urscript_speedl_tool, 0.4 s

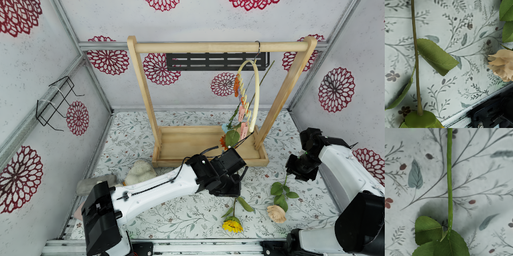R 420 688 319, 4 100 7, 83 0 -56, 30. L 145 623 228, 51 86 6, 85 -49 -20, 29. Camera 798, 0 77 64, 100 0 0

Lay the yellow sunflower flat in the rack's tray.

speedl(in_tool([0.000, 0.000, 0.000, 0.00, 0.00, 0.00]), a=5) # right
rq_move(173) # right
speedl(in_tool([0.005, 0.027, 0.098, 0.57, -0.33, 0.11]), a=5) # left
rq_move(172) # left
